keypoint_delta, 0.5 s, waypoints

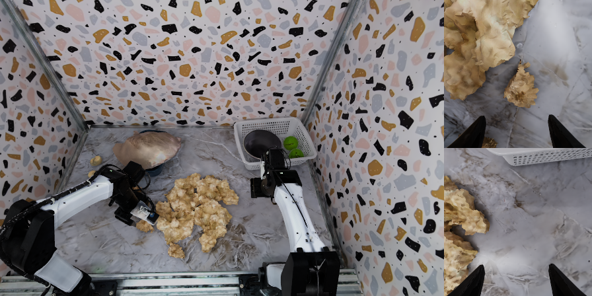R 182 765 426, -1 92 38, 100 -1 4, 66. L -276 855 357, 15 99 -6, -45 1 -89, 66. Camera 930, 3 78 63, 100 -4 0

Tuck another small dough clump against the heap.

R500500500505500500496500500 L500499495501497487506502495
